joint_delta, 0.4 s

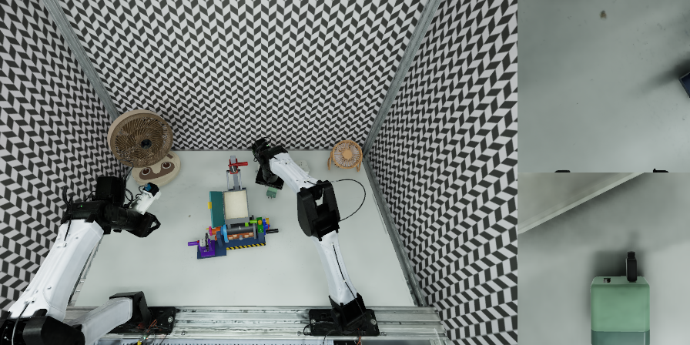R joints 26 136 123 -62 10 43, 481 -98 74, 28 -5 -96, -30 -95 -3, 61. L joints 4 63 57 -61 11 27, 245 292 184, 39 -17 -90, -41 -91 0, 38. Camera -114 -60 871, 64 1 -77, 1 -100 -1

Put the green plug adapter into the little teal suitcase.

R493543487526499500501 L500500500500500500501
